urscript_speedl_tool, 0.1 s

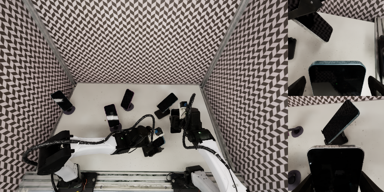R 199 688 392, -19 65 73, 98 15 13, 71. L 87 726 273, 81 53 26, 31 0 -95, 98. Camera 869, 1 78 63, 100 -1 0

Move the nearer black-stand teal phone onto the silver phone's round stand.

speedl(in_tool([0.000, 0.000, 0.000, 0.00, 0.00, 0.00]), a=5) # right
rq_move(101) # right
speedl(in_tool([0.000, 0.000, 0.000, 0.02, 0.01, 0.01]), a=5) # left
rq_move(11) # left
